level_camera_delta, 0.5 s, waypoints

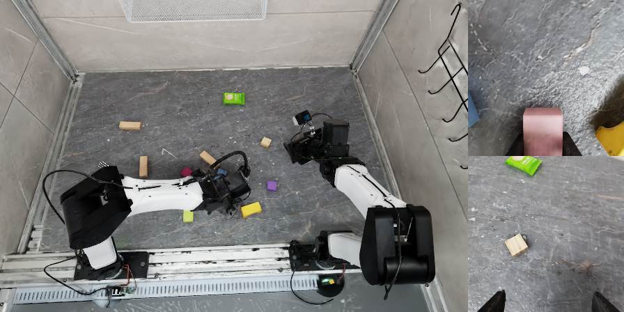R 207 761 458, -35 63 69, 88 -4 48, 72. L -9 848 284, 20 95 25, 78 1 -62, 29. Camera 862, 1 88 47, 100 -1 0

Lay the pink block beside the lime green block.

R446525400461414461480 L450443480501444499490
